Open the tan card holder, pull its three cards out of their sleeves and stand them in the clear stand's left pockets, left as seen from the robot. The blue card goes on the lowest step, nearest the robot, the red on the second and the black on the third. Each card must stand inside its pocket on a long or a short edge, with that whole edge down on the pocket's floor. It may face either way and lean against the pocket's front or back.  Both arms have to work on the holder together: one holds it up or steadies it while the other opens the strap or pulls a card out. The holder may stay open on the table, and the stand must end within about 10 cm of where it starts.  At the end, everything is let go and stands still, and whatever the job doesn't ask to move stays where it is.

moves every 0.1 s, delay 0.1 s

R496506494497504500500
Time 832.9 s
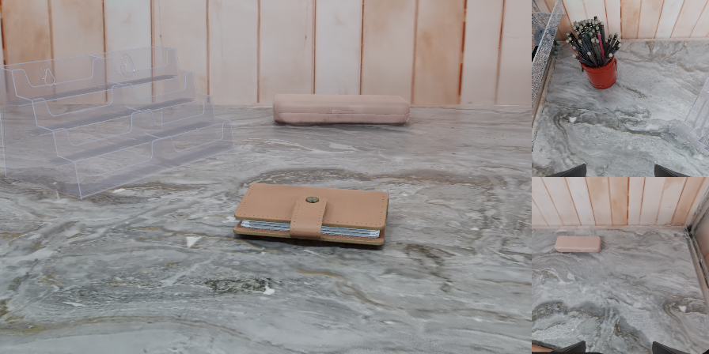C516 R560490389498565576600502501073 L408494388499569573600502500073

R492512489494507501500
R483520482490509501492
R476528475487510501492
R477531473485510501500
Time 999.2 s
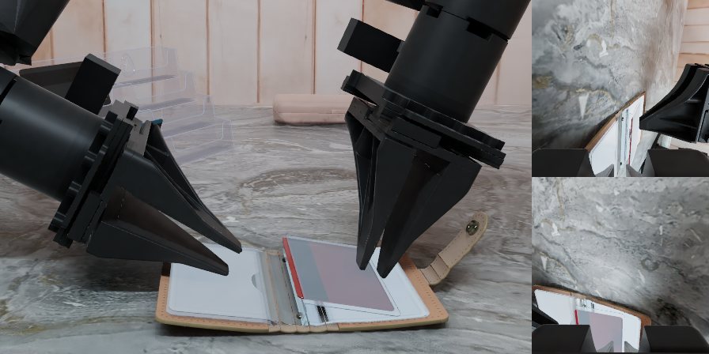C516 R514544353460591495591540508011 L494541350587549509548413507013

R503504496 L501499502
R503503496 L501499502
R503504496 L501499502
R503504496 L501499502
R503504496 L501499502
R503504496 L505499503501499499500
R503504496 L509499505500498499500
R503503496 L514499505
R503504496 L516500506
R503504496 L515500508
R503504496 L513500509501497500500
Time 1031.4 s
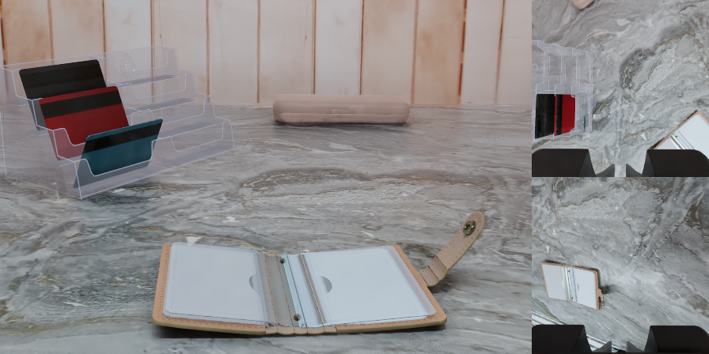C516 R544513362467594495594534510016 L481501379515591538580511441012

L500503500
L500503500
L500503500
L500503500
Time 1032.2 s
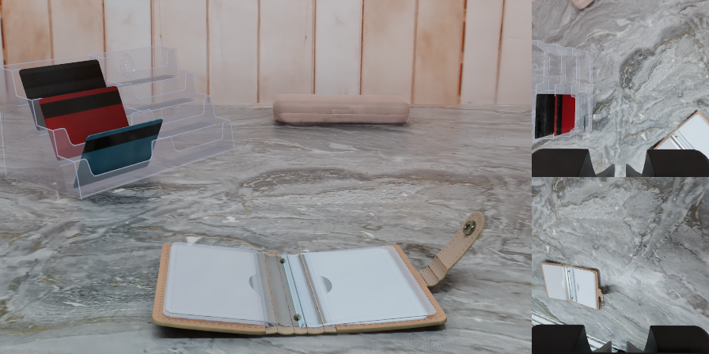C516 R544513362467594495594534510016 L481501379515591538580511441012

L501502500
L501502500
L500502500
L500502500
L500502500
done
